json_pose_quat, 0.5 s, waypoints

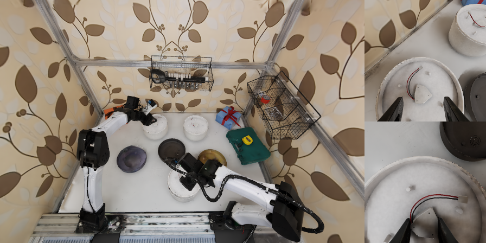R 166 -91 113, 25 31 -92, 78 -62 0, 35. L 547 105 150, 47 -57 -67, -77 -64 0, 54. Camera -117 -52 863, 66 -3 -75, -3 -100 2
{"right": {"position": [0.166, -0.091, 0.113], "rotation": [0.087, -0.882, -0.425, -0.183], "gripper": 0.035}, "left": {"position": [0.547, 0.105, 0.150], "rotation": [0.170, 0.828, -0.390, 0.366], "gripper": 0.054}}

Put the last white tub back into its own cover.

{"right": {"position": [0.173, -0.085, 0.090], "rotation": [0.100, -0.875, -0.422, -0.215], "gripper": 0.020}, "left": {"rotation": [0.172, 0.830, -0.386, 0.363]}}
